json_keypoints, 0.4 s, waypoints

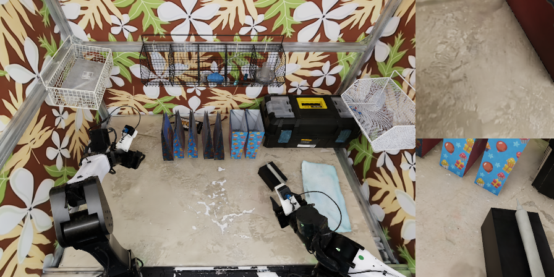R 228 -183 138, 89 23 -39, 36 -89 28, 52. L 431 352 110, 63 -30 -72, -41 -91 2, 80. Camera -107 68 878, 62 -1 -78, -1 -100 0
{"right": {"points": [121.3, -211.2, 184.9, 215.3, -150.9, 128.2, 241.0, -215.1, 148.1]}, "left": {"points": [355.6, 387.6, 196.8, 410.3, 306.5, 111.3, 451.0, 397.5, 109.2]}}

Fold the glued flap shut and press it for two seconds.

{"done": true}
